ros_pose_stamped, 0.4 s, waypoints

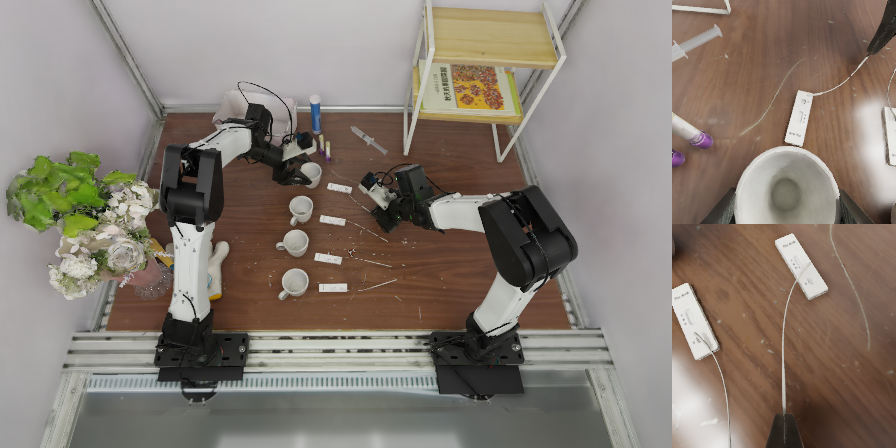R 346 -99 32, 40 48 -78, 77 -64 0, 1. L 462 84 61, 0 -78 -63, -100 0 0, 61. Camera -150 15 874, 48 -1 -88, -1 -100 1
right_pose: {position: {x: 0.3465, y: -0.0989, z: 0.0320}, orientation: {x: -0.853, y: -0.403, z: -0.302, w: 0.140}}
right_gripper: {position: 0.0007}
left_pose: {position: {x: 0.4620, y: 0.0837, z: 0.0606}, orientation: {x: 0.638, y: -0.638, z: 0.306, w: 0.304}}
left_gripper: {position: 0.0612}

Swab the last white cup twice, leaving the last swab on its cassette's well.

right_pose: {position: {x: 0.3582, y: -0.0981, z: 0.0414}, orientation: {x: -0.844, y: -0.403, z: -0.326, w: 0.136}}
right_gripper: {position: 0.0000}
left_gripper: {position: 0.0563}
